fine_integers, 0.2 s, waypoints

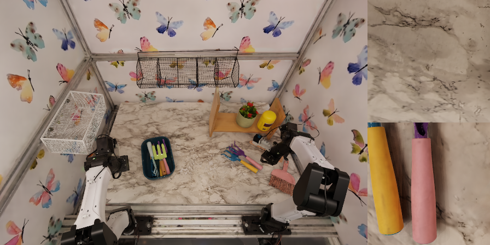R 281 -353 104, 16 18 -97, 70 -71 -1, 43. L 226 358 140, 37 9 -92, 23 -97 0, 59. Camera -108 55 894, 62 0 -79, 0 -100 -1
28082,-35297,10434,-27943,-11473,-3242,4273,22606,35847,14045,-30138,-3478,-5991,5937

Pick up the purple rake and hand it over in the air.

28497,-35291,6142,-27848,-11821,-3335,4184,22608,35847,14027,-30141,-3498,-5980,6046
